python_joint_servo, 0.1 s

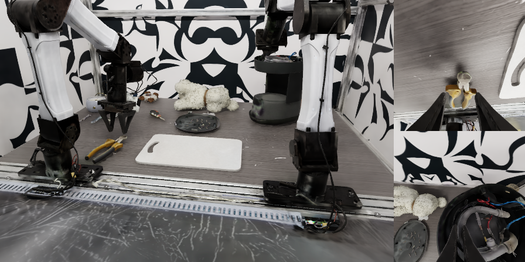R joints 11 105 101 -38 4 4, 514 -224 263, 74 6 -67, 9 -100 0, 8. L joints -15 90 54 -61 0 -4, 209 241 56, -15 3 -99, -21 -98 0, 46. Camera -550 -138 393, 91 15 -39, 16 -99 0
right.servo_j([0.193, 1.840, 1.771, -0.666, 0.075, 0.062])
right.gripper.move(0.008)
left.servo_j([-0.255, 1.572, 0.949, -1.060, 0.000, -0.069])
left.gripper.move(0.046)

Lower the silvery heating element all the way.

right.servo_j([0.188, 1.856, 1.871, -0.756, 0.075, 0.059])
right.gripper.move(0.015)
left.servo_j([-0.271, 1.582, 0.907, -1.007, -0.002, -0.063])
